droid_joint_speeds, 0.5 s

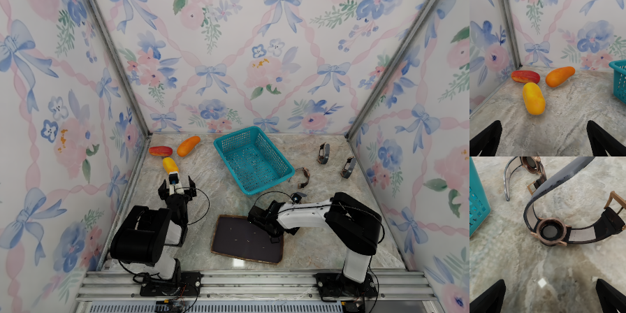R joints 58 109 57 -45 51 103, 260 -138 34, 61 -49 -63, -65 -76 -4, 93. L joints -6 90 9 74 -19 0, 352 325 127, 97 23 -11, 23 -97 -3, 93. Camera -125 106 871, 63 -2 -77, 0 -100 2

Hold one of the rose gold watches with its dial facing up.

[0.00, 0.00, 0.01, -0.01, -0.01, 0.00, 0.00, 0.00, 0.00, 0.00, 0.00, 0.00, 0.00, 0.00]
